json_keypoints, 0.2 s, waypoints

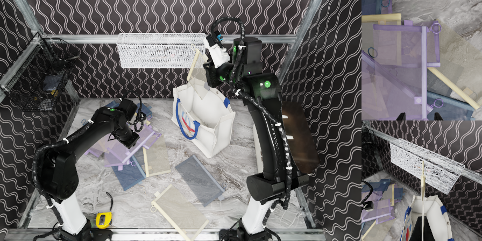R 435 -142 476, 81 47 -35, 55 -83 14, 2. L 367 168 121, 22 -3 -98, -60 -79 -11, 40. Camera -129 -55 885, 63 0 -78, 0 -100 0
{"right": {"points": [338.0, -199.3, 518.5, 428.7, -133.2, 474.6, 440.8, -151.6, 477.6]}, "left": {"points": [340.6, 171.0, 237.9, 348.7, 144.0, 117.5, 384.7, 191.2, 124.1]}}

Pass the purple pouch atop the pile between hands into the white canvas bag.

{"right": {"points": [337.8, -199.4, 518.5, 429.1, -134.2, 474.7, 440.0, -150.7, 477.4]}, "left": {"points": [340.7, 173.1, 234.9, 345.2, 148.1, 113.9, 381.4, 195.2, 120.2]}}
